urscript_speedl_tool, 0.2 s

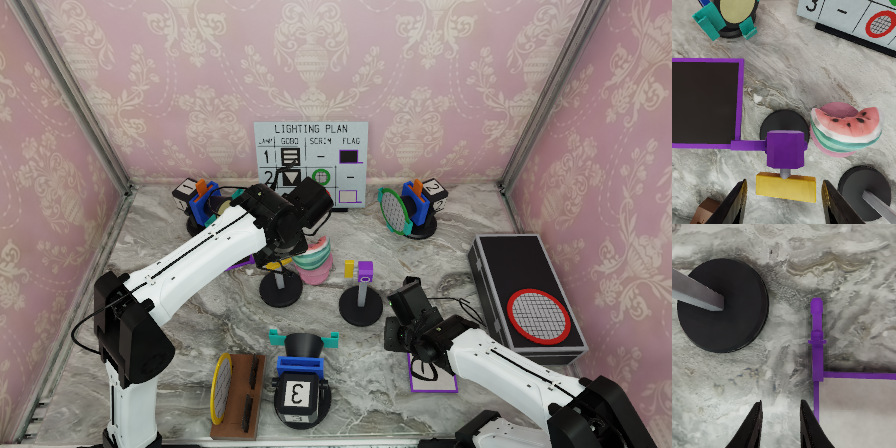R 144 821 368, -13 88 46, 99 15 -2, 26. L -119 672 485, -20 87 46, 92 1 39, 52. Camera 879, 1 77 63, 100 -1 0

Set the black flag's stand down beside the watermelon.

speedl(in_tool([-0.015, 0.008, 0.022, 0.00, -0.01, -0.05]), a=5) # right
rq_move(186) # right
speedl(in_tool([0.004, -0.001, -0.002, 0.00, 0.00, 0.00]), a=5) # left
rq_move(112) # left
